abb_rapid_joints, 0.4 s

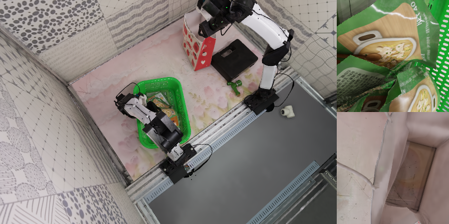R joints 29 111 134 -86 14 25, 396 -132 310, 50 1 -87, 1 -100 -1, 45. L joints 10 100 68 -73 33 23, 260 256 89, -15 -58 -80, -10 -80 60, 40. Camera -15 389 1033, 24 -19 -95, -59 -81 1
T_ROB_R: MoveAbsJ [28.6,110.7,134.4,-85.8,13.6,25.1], vmax, fine, tool0;
T_ROB_R: g_MoveTo 44.9;
T_ROB_L: MoveAbsJ [9.7,99.9,67.6,-73.0,32.5,22.7], vmax, fine, tool0;
T_ROB_L: g_MoveTo 40.2;

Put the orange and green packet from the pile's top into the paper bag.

T_ROB_R: MoveAbsJ [28.3,110.8,134.8,-86.1,13.2,24.8], vmax, fine, tool0;
T_ROB_R: g_MoveTo 44.6;
T_ROB_L: g_MoveTo 0.0;
